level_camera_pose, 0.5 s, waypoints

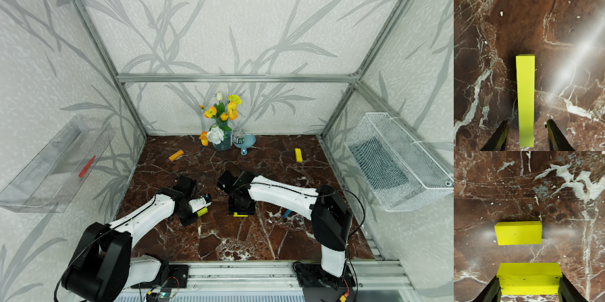R 59 730 269, 0 100 1, 100 0 -2, 59. L -154 765 261, 14 99 9, 52 0 -86, 41. Camera 796, 0 77 64, 100 0 0
R515682317500600501600500498059 L461691315514599509552500414041

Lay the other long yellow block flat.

R511689313500600501600500500048 L461691315514599509552500415040
